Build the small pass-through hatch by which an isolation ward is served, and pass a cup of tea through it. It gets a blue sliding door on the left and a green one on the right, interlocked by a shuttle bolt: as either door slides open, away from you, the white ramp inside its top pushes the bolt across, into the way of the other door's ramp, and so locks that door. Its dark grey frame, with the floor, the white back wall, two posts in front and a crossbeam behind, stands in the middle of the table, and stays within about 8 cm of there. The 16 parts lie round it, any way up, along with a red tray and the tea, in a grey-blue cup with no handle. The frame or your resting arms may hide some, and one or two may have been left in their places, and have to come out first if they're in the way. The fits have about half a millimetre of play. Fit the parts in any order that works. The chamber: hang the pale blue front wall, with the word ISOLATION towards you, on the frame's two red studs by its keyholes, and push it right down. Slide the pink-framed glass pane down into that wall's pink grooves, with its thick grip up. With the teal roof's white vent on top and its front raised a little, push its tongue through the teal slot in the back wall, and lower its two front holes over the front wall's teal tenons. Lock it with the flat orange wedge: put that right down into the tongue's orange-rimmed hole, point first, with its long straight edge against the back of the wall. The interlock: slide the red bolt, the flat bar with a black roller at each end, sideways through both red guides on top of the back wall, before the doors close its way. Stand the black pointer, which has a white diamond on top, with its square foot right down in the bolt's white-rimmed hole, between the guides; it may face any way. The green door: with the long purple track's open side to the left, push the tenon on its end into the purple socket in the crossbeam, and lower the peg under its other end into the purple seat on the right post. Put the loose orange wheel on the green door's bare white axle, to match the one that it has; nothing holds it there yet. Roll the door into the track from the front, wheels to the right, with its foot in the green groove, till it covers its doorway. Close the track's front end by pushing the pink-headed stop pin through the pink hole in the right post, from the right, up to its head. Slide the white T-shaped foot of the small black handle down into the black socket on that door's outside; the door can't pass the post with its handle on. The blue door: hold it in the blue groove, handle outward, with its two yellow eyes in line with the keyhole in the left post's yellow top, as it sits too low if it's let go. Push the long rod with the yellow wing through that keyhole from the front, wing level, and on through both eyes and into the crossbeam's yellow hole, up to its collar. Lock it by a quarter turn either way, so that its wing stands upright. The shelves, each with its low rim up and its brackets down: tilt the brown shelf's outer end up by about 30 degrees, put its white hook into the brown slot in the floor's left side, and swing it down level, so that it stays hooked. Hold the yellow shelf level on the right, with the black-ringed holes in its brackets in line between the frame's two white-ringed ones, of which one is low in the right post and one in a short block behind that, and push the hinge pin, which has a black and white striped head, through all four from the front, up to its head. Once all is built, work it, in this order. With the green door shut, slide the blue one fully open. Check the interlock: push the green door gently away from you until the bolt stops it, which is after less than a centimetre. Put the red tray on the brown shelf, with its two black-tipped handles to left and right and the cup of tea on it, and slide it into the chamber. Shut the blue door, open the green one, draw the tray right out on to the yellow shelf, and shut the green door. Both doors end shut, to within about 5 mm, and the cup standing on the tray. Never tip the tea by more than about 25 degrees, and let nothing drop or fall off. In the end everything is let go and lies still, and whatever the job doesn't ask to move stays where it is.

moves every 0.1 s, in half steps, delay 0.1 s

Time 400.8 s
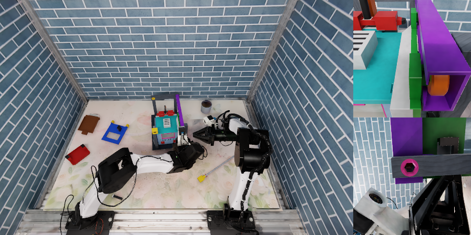C551 R520678367400508499508600497012 L503692373487523596599500513019

L502504460
L507504462499502503481
L509504467501500502481
L503502477501500502494
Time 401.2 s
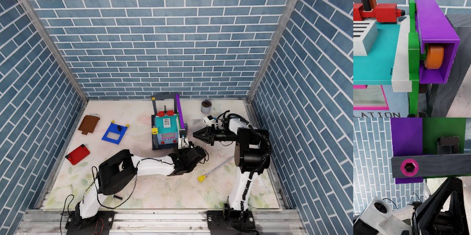C551 R520678367400508499508600497012 L504693369488524596599500512000

L502500484
L497498497
L494498507
L495498513
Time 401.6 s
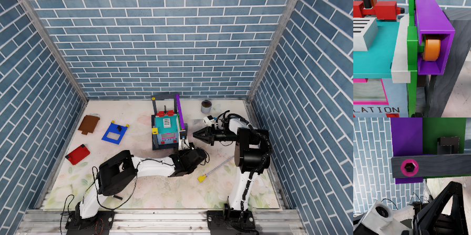C551 R520678367400508499508600497012 L505693369488524596599499512000

L496498515
L496500520
L496502521
L500504520
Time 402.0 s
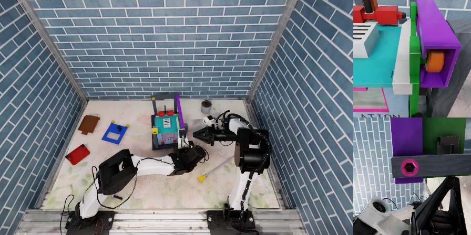C551 R520678367400508499508600497012 L503692371487523597599499514000

L502506519
L506508513
L506508513
L507506515
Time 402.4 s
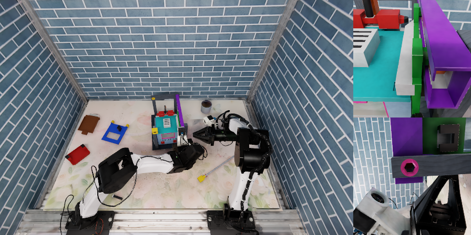C551 R520678367400508499508600497012 L503692374487523597599500514000

L508506512
L507504515
L507504515
L508502512
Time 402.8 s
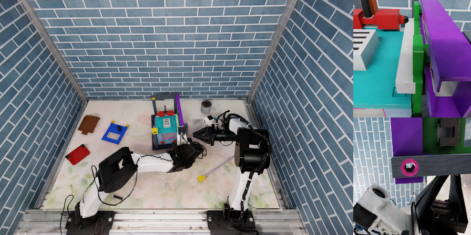C551 R520678367400508499508600497012 L502693375487523596599500514000

L509502509
L511502504
L511502504
L510502502
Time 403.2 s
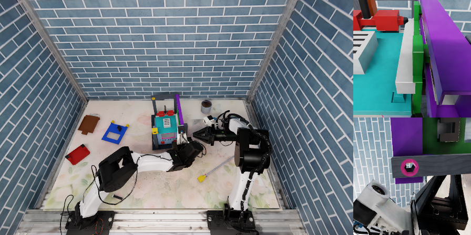C551 R520678367400508499508600497012 L502693376487523596599500513000

L510502502
L508502503
L505502502
hold
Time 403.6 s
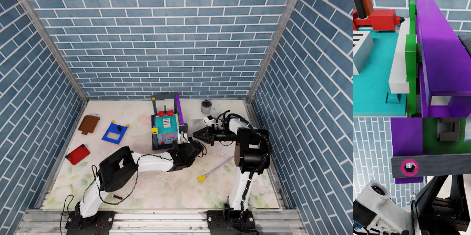C551 R520678367400508499508600497012 L503693376488523597599500512000

hold
hold
hold
R503502503505498498528 L501500493
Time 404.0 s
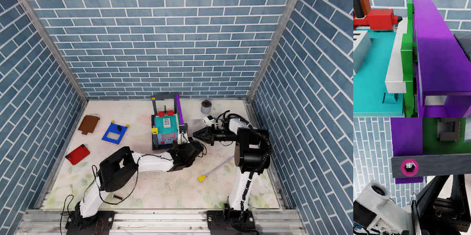C551 R520678367400508499508600497018 L504693377488523597599501512000

R509506505511498495528 L504500485
R516506510523496487515 L505500478
R523514518529494481500 L506500473
R529518520535492475500 L503496468
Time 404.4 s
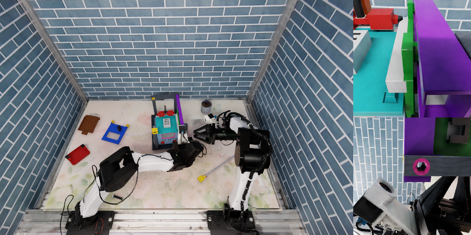C551 R521676368401511500511599509039 L503693376488524596599500512000

R533520520538490472500 L503492459
R536520517537488470500 L502488455
R538520516539488469500 L499482454
R540522515536486468500 L496480458505496502500
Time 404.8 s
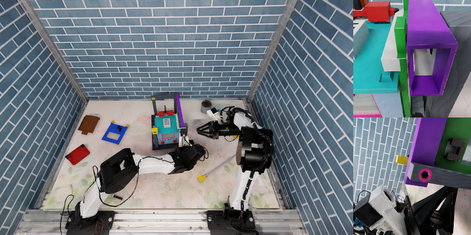C551 R527674371403525501524591534039 L505695371489525596599501511000

R542524514536486468500 L494478459509498500500
R544526515536484468500 L489488470518498501500
R549530515536484468500 L483500477526498499500
R551534516535484466500 L484504483530496499531
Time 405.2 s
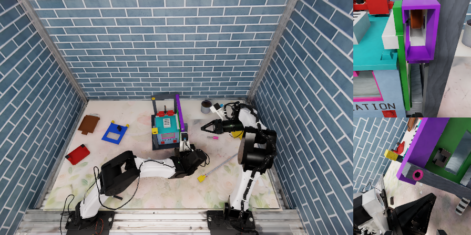C551 R532673374407537502533578553039 L505697368490521597599503510000

R553538515533482467500 L489502485533494496531
R558540516533480465500 L502506484530492498521
R560544517533480465500 L509510481527492501500
R564550515533478465500 L522492486522494501500
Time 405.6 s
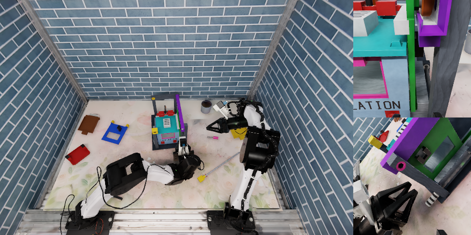C551 R540675376414550505539559570039 L504701368488507599599502512031

R566552514531478466500 L532472492519496498500
R569558517530476464500 L535450504515498495500
R571562516530476464500 L530444508513500494500
R574566517529474463500 L517462503508502499500
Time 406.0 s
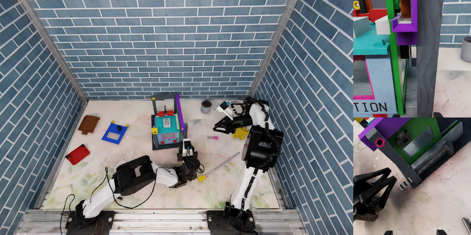C551 R550680378423563509539536585039 L510696369487498599599499513031

R576570518529472463500 L507486497
R581580523528470461500 L505502491
R578584522527470462500 L505506491
R560572517517476470500 L505506491
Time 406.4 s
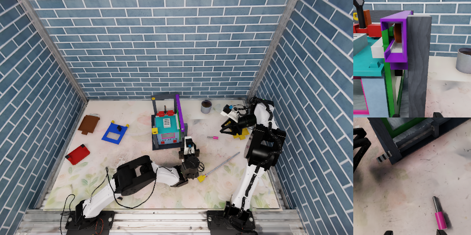C551 R559687380432573510534518593039 L510695369487497599599500513031

R547570516515480476500 L505506491
R539568518512482479500 L501506493
R534570517509484481500 L500504496
R530570513505486482500 L500504496
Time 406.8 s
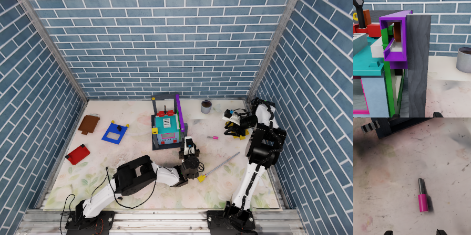C551 R564693382439578512526505596039 L510695369487496599599500513031

R526562510502490486500 L498504496
R519556507500492489500 L498504496
R510554502497494493500 L498504496
R504558500493496494500 L501504497
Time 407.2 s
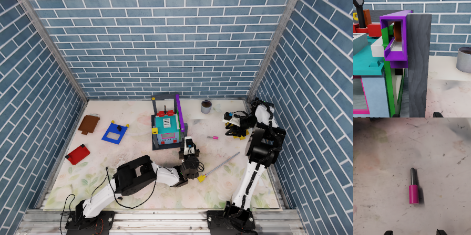C551 R566697384443581514521499598039 L510695369487497599599501513031

R500558500491496495500
R498556501492496497500
R498554501492498497500
R497548499492498497500
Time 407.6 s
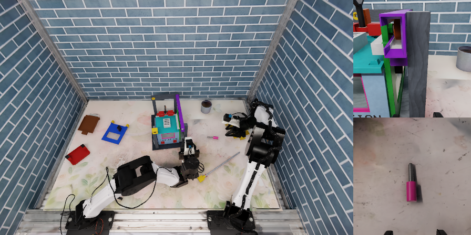C551 R566700384444582514521498598039 L510695369487497599599501513031

R499542498492498497500
R501538497490498498500
R500538496490500498500
R500536496488500499500
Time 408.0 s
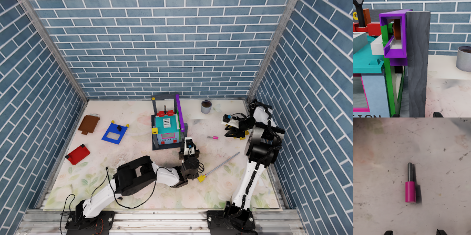C551 R566700385445582514520497598039 L510695369487497599599501513031

R500536496488500499500
R500530496491500500500
R501518497494500501500
R502504499
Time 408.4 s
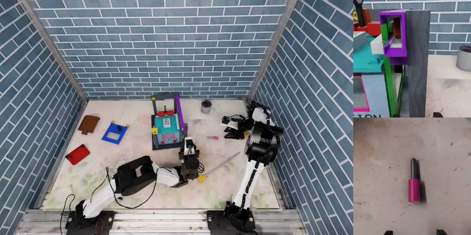C551 R566705384445583510519501598039 L510696369487497599599501513031

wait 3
L498498514
L498498529
L498498538
L499498542
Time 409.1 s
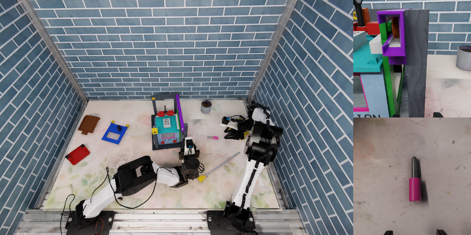C551 R566705384445583510519501598039 L511696370488497599599501512031

L495496537
L495496533
L500496529
L502494528
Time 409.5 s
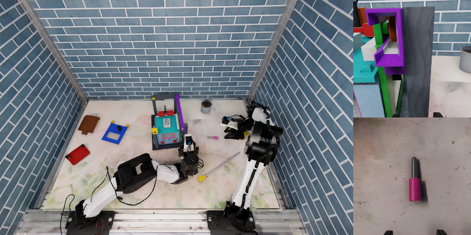C551 R566705384445583510519501598039 L510696374487497599599502513031

L501494526
L499496527
L499496527
L499496527
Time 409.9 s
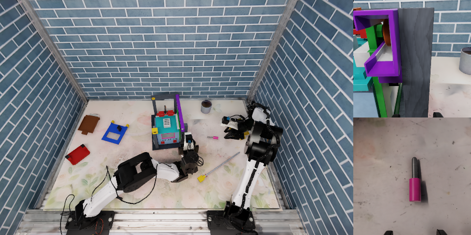C551 R566705384445583510519501598039 L510696376488497599599502513031

L498496521
L498494516
L499494513
L499494513
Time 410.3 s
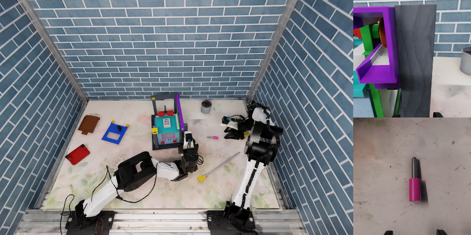C551 R566705384445583510520501598039 L510696377488497599599502512031

L499494513
L499492513
L499494512
L499498507
hold
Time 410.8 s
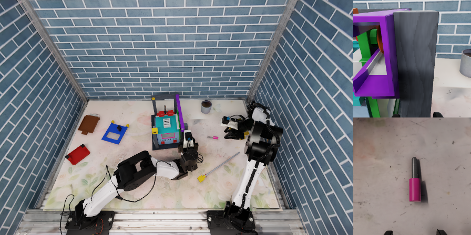C551 R566705384445583510520501598039 L509696379488497599599501512031

hold
hold
L501498497499500498469
L499500498499500498469
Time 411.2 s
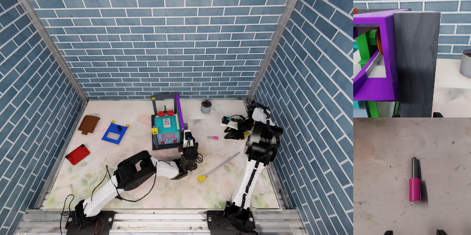C551 R566705384445583510520501598039 L509696379487497599599501513017

L502500499500500500483
L502500499500500500483
L502498499500500500483
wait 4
L502500490500504500490
L503500483
L499500478500506500490
L492500477500506500490
L490500474500508500490
L490500469500508500490
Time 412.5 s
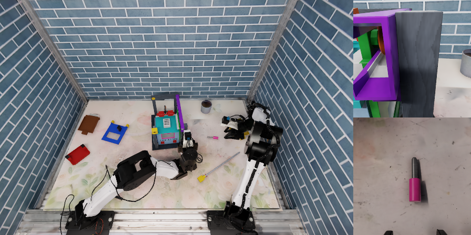C551 R566705384444583510520501598039 L509696378489497599599501511018

L491500467500508500490
L493500466500508500490
L492500462500508500490
L493500461500508500490
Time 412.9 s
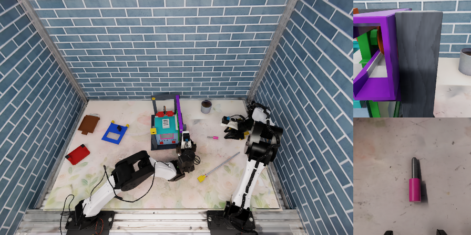C551 R566705384444583510520501598039 L507696377492497600600501508018

L494498459500508500490
L495500456500508500490
L496500453500508500490
L496500453500508500490
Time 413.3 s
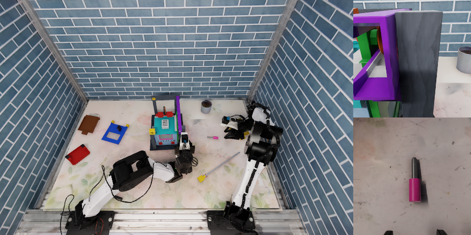C551 R566705384444583510520501598039 L506696375495497600600501505018

L496498451500508500490
L497500449500508500490
L497500449500508500490
L497500449500508500490
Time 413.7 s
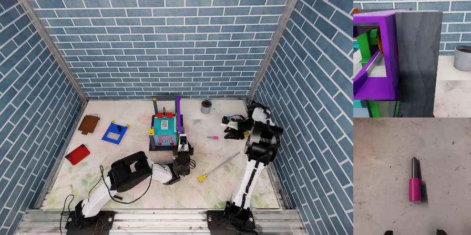C551 R566705384444583510520501598039 L505696373498497600600501502018

L496500447500508500490
L496500447498508501490
L496498447498508501490
L496500447498508501490
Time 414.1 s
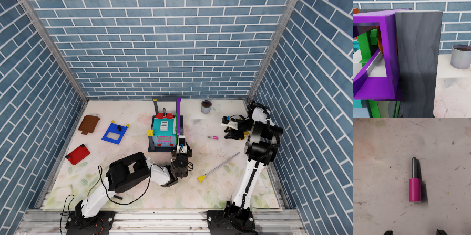C551 R566705384444583510520501598039 L504696370502497600600501498018

L498498452
L500498456
L502498460
L502498462
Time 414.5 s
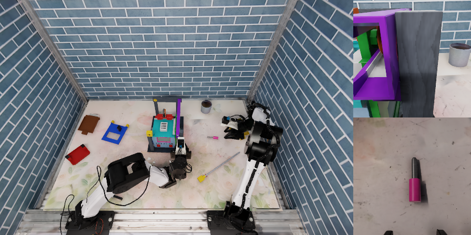C551 R566705384445583510520501598039 L504696369503497600600501497018

L502498462
L502498462
L502498462
L502498462
L502498462
L502498462
L502498462
L502498462
L502498462
L501498469
L500498476
L502498475
L500498480
L501498487
L500498489500500500490
L499498494
L498498501
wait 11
R490512502
R482524504
R472540506
R465548505500502500500
R468546506
R481532506
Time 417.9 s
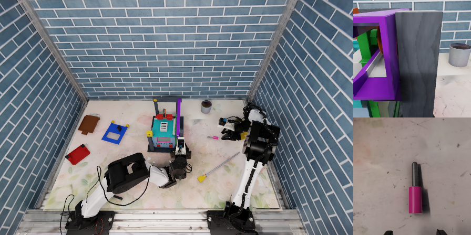C551 R561711385445583509519502598039 L504696369503497600600501497018

R486524508
R488522508
R486526502
R482524499
